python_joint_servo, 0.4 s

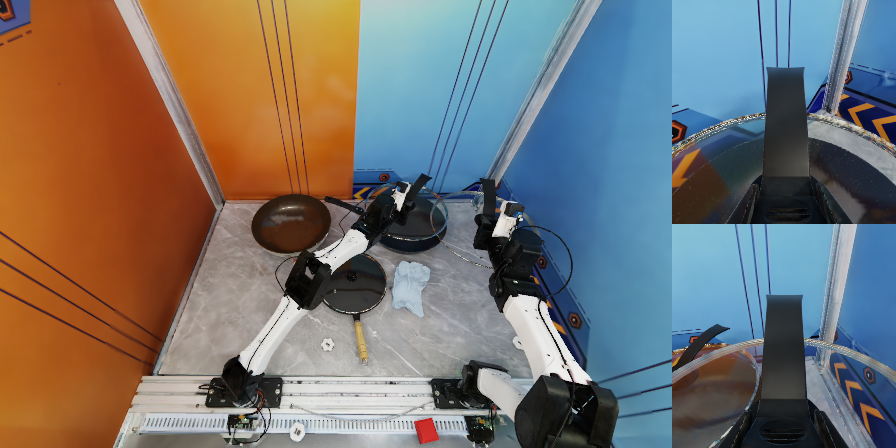R joints -11 61 42 12 -2 0, 371 -375 303, 98 -17 -13, -17 -99 -1, 37. L joints -41 156 140 8 0 -1, 562 -189 190, 74 -65 -15, -66 -75 1, 36. Camera -145 43 885, 66 2 -75, 1 -100 -1
right.servo_j([-0.196, 1.065, 0.725, 0.202, -0.035, -0.004])
right.gripper.move(0.037)
left.servo_j([-0.720, 2.718, 2.443, 0.132, 0.003, -0.024])
left.gripper.move(0.036)

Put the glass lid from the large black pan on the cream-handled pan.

right.servo_j([-0.196, 1.067, 0.724, 0.227, -0.034, -0.007])
right.gripper.move(0.000)
left.servo_j([-0.719, 2.782, 2.329, 0.327, 0.043, -0.019])
left.gripper.move(0.000)
